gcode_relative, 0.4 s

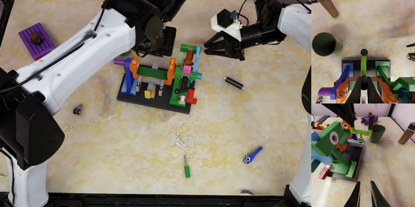R 443 -134 105, 2 87 -49, 100 -1 1, 21. L 408 19 163, 44 -10 -89, -21 -98 0, 12. Camera -2 12 712, 41 1 -91, 1 -100 -1

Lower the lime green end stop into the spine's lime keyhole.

T1 G91 G1 X0.0 Y0.3 Z1.0 A0.1 B-0.2 C0.1 S20.5
T2 G91 G1 X-0.3 Y0.0 Z-0.5 A0.0 B0.0 C0.0 S0.0
